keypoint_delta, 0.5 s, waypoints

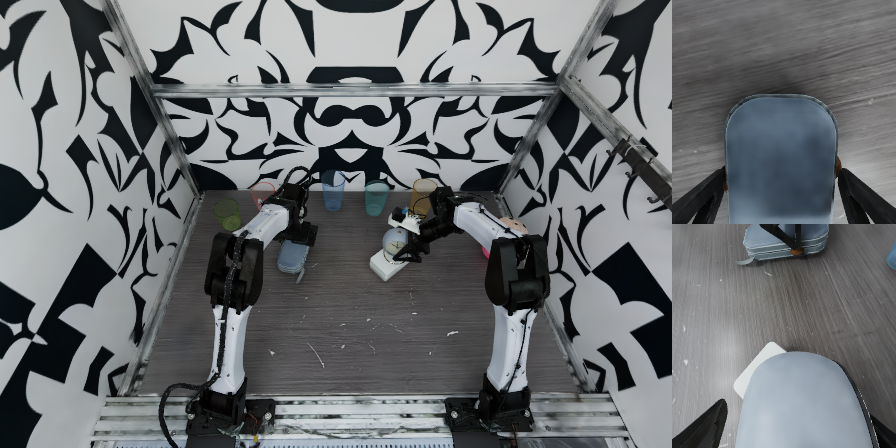R 192 792 551, -72 69 1, 15 14 98, 90. L -118 848 617, 6 95 32, 98 0 -19, 90. Camera 890, 1 78 62, 100 -1 0

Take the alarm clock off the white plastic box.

R500494501508511548499494475 L500501501477500505523500497
